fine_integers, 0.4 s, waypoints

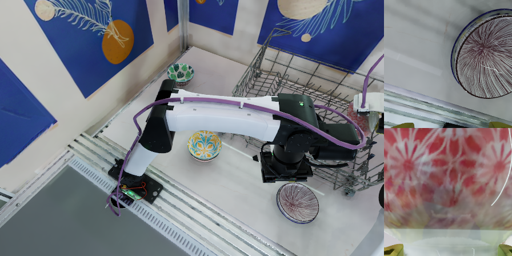R 474 -267 229, 33 2 -94, 90 29 32, 45. L 172 -91 192, 10 -19 -98, 48 -85 22, 38. Camera -119 -10 707, 48 31 -82, 54 -84 -1
47360,-26661,22907,17032,23053,3065,4546,17198,-9131,19164,28322,7462,739,3767

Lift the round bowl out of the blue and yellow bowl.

46558,-27120,21532,17468,23037,1767,0,17163,-9126,19108,28325,7393,727,3766
